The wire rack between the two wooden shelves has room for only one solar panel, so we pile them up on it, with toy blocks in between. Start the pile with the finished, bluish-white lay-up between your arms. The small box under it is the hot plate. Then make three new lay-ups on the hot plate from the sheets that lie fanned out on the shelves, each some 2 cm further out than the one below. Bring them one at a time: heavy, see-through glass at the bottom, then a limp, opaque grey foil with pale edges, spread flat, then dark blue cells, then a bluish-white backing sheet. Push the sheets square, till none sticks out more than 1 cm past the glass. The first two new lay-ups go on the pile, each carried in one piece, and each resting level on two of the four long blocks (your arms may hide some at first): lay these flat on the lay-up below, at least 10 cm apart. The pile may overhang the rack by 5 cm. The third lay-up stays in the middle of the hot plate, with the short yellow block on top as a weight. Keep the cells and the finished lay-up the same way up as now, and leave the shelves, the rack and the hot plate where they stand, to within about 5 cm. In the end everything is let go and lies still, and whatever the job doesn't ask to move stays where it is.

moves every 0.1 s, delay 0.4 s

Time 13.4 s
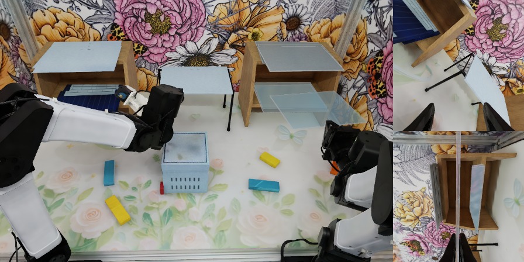C541 R593621396499503600498600497003 L470618410479526594559427534063

R444479476508467495498 L471532478485511519506
R444481476507469495498 L472532478486511518500
R458484481507477496498 L481523482489509514500
R456485482507477496498 L482523482490509513500
R456485483507477497498 L481523482489510513500
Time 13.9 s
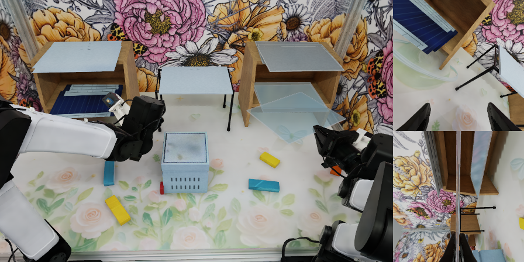C541 R581618388464503593498600496003 L458628404479537590575447540074

R462485486507481497498 L482520483491509511500
R459484487507480497498 L481520483491509512507
R457484490507481498498 L482521482490510512507
R462484492508483498498 L483520483491509511500
R461483496509483499498 L483520483491509511500
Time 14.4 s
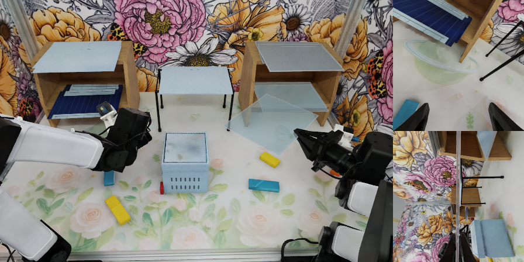C541 R565617382438502579499600496003 L449638398479547586585465539077

R461480502510484499498 L484521482490510511500
R462477504512485499498 L484520482491510510500
R461473507514485499498 L484523483491510509506
R462472510516486500498 L485525483491510509506
R459473511516486500498 L486526484492510508500
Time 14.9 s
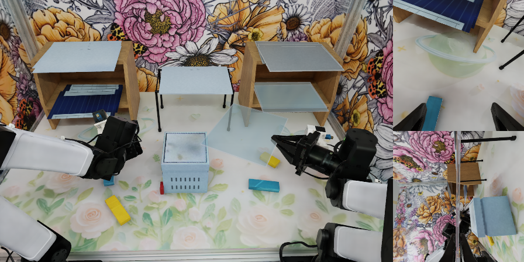C541 R550620379421505561499600491003 L443645394480554581591481536084

R458477512516486501498 L492526488495509506500
R458478513516486502498 L497526492497507504500
R458479513516486503498 L501526495499506502500
R461486512515487503498 L501518498501504501500
R465490510515488503498 L501510500503503499500
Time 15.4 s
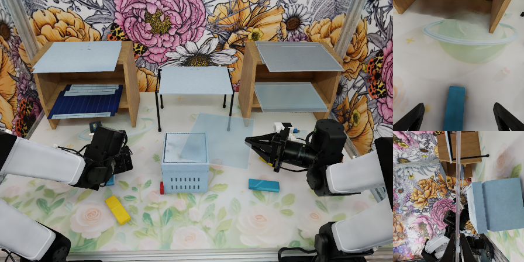C541 R533623380409506541501599487003 L436655388480562576595495530089

R471492508515490504498 L501503502503502499500
R477489505515492504498 L501502500503502499500
R484488502515494504498 L500503498
R489491499513495504498 L500504496
R493494498511496503498 L499504495
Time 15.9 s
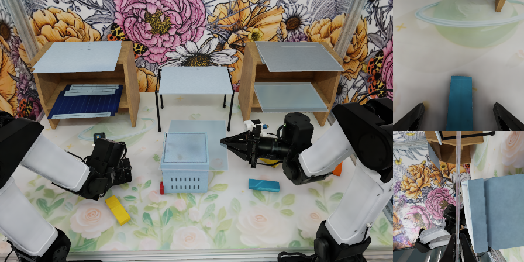C541 R518629384403507524504599487003 L435664387481564574597499526089

R494496497510497503498 L499503495
R494497496508497502498 L499503495
R494499496506497502498 L499504495
R494500496505497501498 L499504495
R494502496503497501498 L499504495
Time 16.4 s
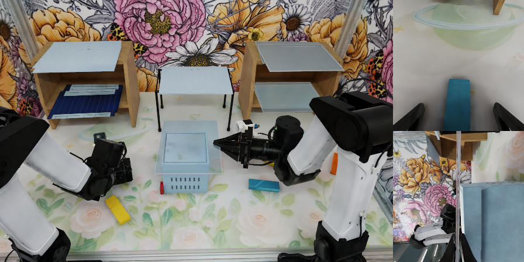C541 R514631386402504521503600493003 L435664388482563576597498525089

R495503496502498501498 L500502498
R495502496
R495501496
R495500496
R495500496
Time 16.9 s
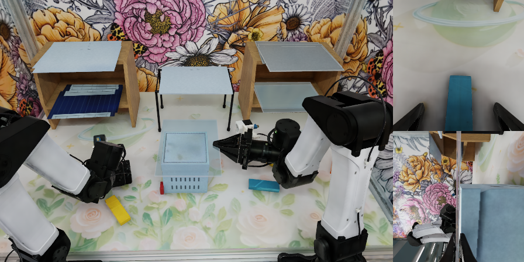C541 R514633386402501520501600499003 L435665387482563575597498524089

R495500496
R495500496
R496500496
R497500497
R498500497
R499500498
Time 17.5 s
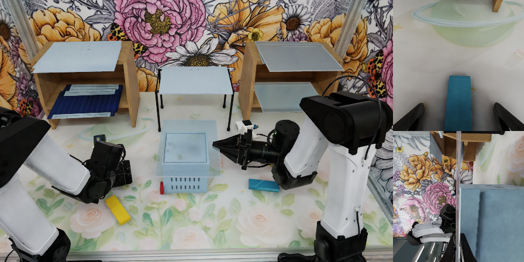C541 R514633386402501520501600500003 L435665387483563576597498524089

R499500498
R500500498
R500500498
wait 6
R502501501500500500540 L500500500500500500460
R504501504500502500540 L500500500500500500460
R504500506500503500526 L500500500500500500460
R505500509501506500500 L500500500500500500465
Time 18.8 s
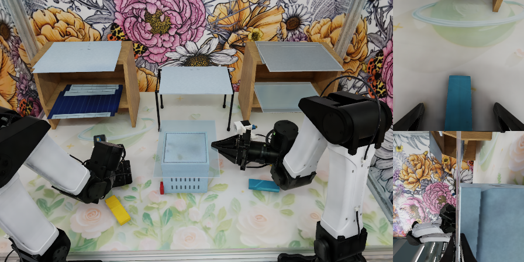C541 R513633386402501520501600500003 L435665387483563576597498524089

R519499508501507500500 L500500500500500500474
R533498505501507500500 L500500500500500500487
R542493513501514499505 L500500500500500500488
R546484523503522499505 L500500500500500500488
R534480524505521499500
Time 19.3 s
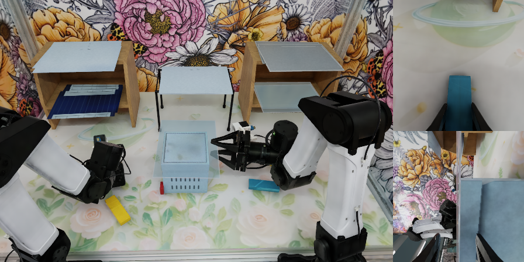C541 R512633384401501515501600499042 L435665387483563576597498524029

R534483528504524499500 L501489501
R537489534501529498500 L501479502
R543490538500533498509 L505467511500501500490
R544487539501534498509 L511458522501502500490
R539490534502529498505 L512464523
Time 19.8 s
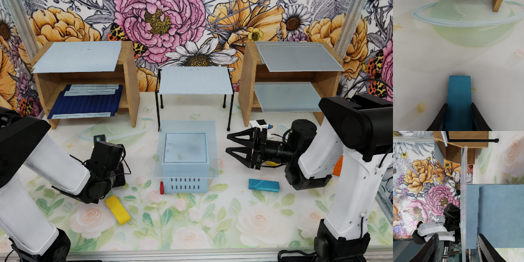C541 R524630386403501525501600498046 L435665387483563576597498524029

R539492532501529498505 L513469522499504501490
R541492532501529498505 L513473522498504501490
R540490530501528498500 L513472523499505501490
R543488530502529498505 L515469528501505500490
R545487531502530498505 L516471527500505501490
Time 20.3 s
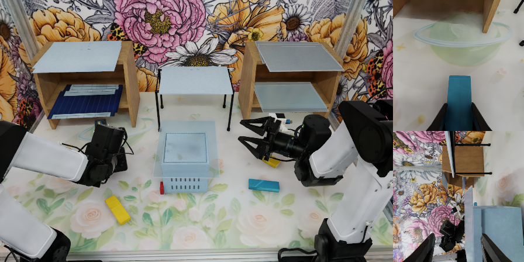C541 R533625394413502549501600497056 L438654392484562577597497523029

R543487530502529497500 L515474525499505501490
R545484531502530497505 L516471526499505501490
R547482532503530497505 L516469526500505501490
R547481531504529497500 L515471524500504501490
R549481531503530497505 L515469525500505500490
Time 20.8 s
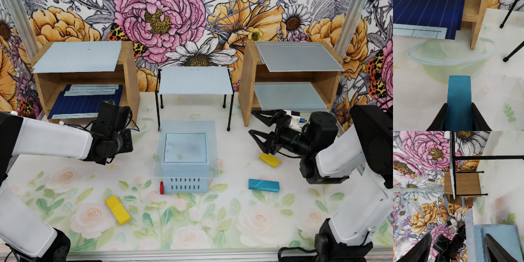C541 R542623401426504567501600495064 L442644402487561578598497519029

R550480530503531497505 L516469526499505501490
R548478527504529497500 L515470524499505500490
R551477527504530497505 L515469525500505500490
R553477527503531497505 L515469525500505501490
R551477524503529497500 L514471524500505501490
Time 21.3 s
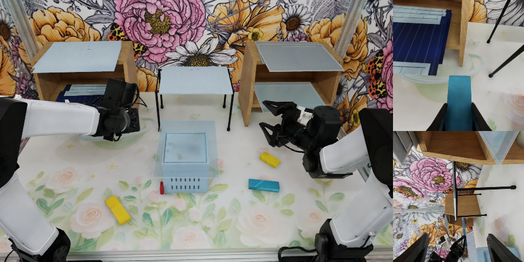C541 R551621409444507582501600492072 L448634413490561579599497515029

R552476523503530497500 L516470526500505501490
R553476522503531498500 L517469526500505501490
R551477520503529498500 L516471524500505500490
R551476519502529498509 L518472524500506500490
R551477519501530498509 L520472524500506501490
